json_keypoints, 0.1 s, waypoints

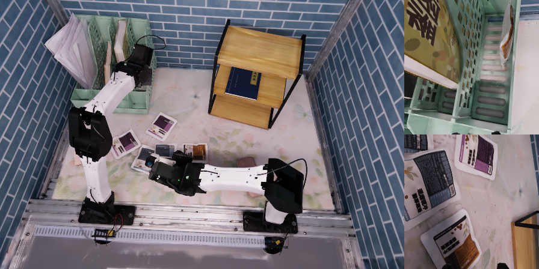R 192 50 136, 76 19 -63, 65 -25 72, 31. L 523 245 188, 63 30 -72, 16 -95 -26, 21. Camera -164 -33 959, 48 0 -87, 4 -100 3
{"right": {"points": [101.7, 27.4, 210.7, 175.6, 56.5, 117.2, 209.3, 43.9, 154.0]}, "left": {"points": [447.8, 209.2, 274.0, 526.4, 225.6, 182.4, 519.9, 265.1, 193.3]}}

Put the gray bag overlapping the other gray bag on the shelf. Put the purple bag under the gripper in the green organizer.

{"right": {"points": [83.4, 72.5, 193.7, 160.0, 93.7, 100.1, 193.0, 83.0, 139.2]}, "left": {"points": [396.5, 226.6, 292.4, 474.8, 229.4, 199.1, 468.8, 270.7, 204.8]}}
